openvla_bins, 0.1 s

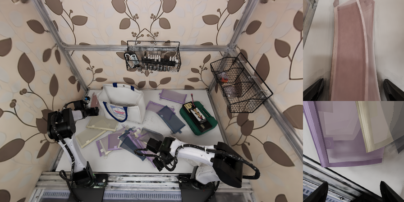R 75 363 784, 2 64 77, 80 -47 38, 80. L -482 75 1079, -1 -8 100, 100 -2 1, 93. Camera 896, -1 -63 -78

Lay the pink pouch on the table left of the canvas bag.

128 131 131 128 128 128 218 128 127 126 128 128 128 255
